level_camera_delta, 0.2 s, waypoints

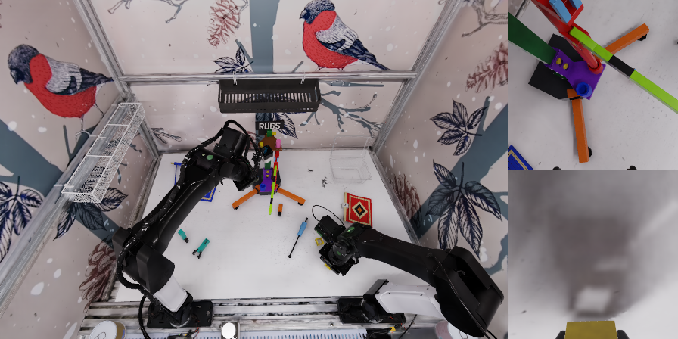R 263 847 273, -1 100 3, 68 3 -74, 25. L -12 590 475, 42 79 45, 48 23 -85, 33. Camera 876, -1 76 65, 100 1 0

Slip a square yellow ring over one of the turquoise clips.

R503478496496500498475 L472520482496490500501
